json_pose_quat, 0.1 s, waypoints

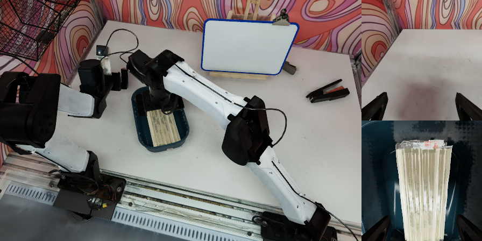R 263 158 75, 13 12 -98, 44 -89 -5, 91. L 380 369 92, 90 20 -39, 19 -98 -8, 91. Camera -126 -4 716, 49 12 -86, 22 -98 0
{"right": {"position": [0.263, 0.158, 0.075], "rotation": [0.046, -0.970, -0.225, -0.080], "gripper": 0.091}, "left": {"position": [0.380, 0.369, 0.092], "rotation": [0.086, -0.832, -0.055, -0.546], "gripper": 0.091}}

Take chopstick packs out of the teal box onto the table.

{"right": {"position": [0.258, 0.158, 0.043], "rotation": [0.016, -0.971, -0.229, -0.062]}, "left": {"position": [0.380, 0.370, 0.092], "rotation": [0.088, -0.831, -0.055, -0.547]}}
